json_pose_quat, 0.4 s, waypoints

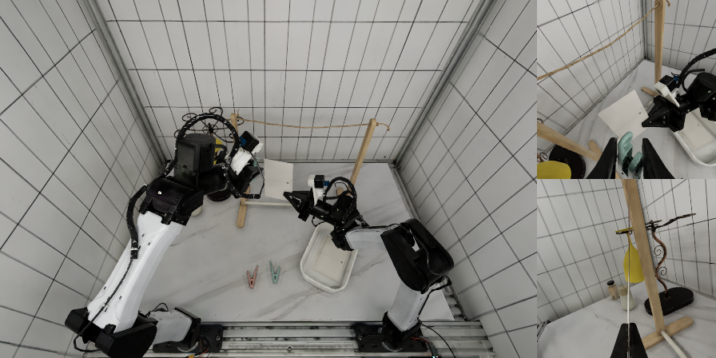R 373 1 237, 41 90 16, 89 -36 -28, 1. L 315 98 429, 62 -67 -40, -77 -61 -17, 21. Camera -117 67 896, 64 0 -76, 0 -100 0
{"right": {"position": [0.373, 0.001, 0.237], "rotation": [0.497, -0.591, -0.269, -0.576], "gripper": 0.001}, "left": {"position": [0.315, 0.098, 0.429], "rotation": [0.172, 0.732, -0.404, 0.521], "gripper": 0.021}}

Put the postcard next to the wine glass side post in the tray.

{"right": {"position": [0.307, -0.055, 0.221], "rotation": [0.414, -0.778, -0.021, -0.472], "gripper": 0.000}, "left": {"position": [0.247, 0.162, 0.306], "rotation": [0.109, 0.892, -0.289, 0.329], "gripper": 0.015}}
